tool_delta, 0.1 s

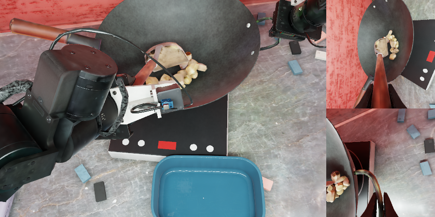R 219 542 496, -26 86 44, 95 31 -6, 8. L -86 409 271, 31 60 74, 14 74 -66, 20. Camera 725, -7 87 49, 100 8 0

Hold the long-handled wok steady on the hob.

R496503500499498501492 L511541500481504505480
